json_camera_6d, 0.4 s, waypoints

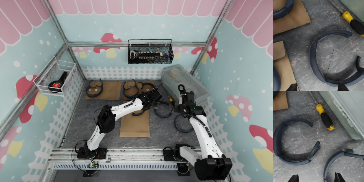R 303 114 819, 5 4 100, 99 9 -5, 41. L 145 100 901, 36 11 93, 91 18 -37, 47. Camera 914, 1 -63 -78
{"right": {"position": [0.303, 0.114, 0.819], "rotation": [0.090, -0.995, 0.036, 0.995, 0.088, -0.053], "gripper": 0.041}, "left": {"position": [0.145, 0.100, 0.901], "rotation": [0.209, -0.977, 0.037, 0.911, 0.181, -0.370], "gripper": 0.047}}

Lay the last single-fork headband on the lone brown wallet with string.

{"right": {"position": [0.307, 0.112, 0.809], "rotation": [0.088, -0.996, 0.015, 0.995, 0.087, -0.048], "gripper": 0.042}, "left": {"position": [0.153, 0.102, 0.906], "rotation": [0.199, -0.980, 0.016, 0.914, 0.180, -0.364], "gripper": 0.046}}
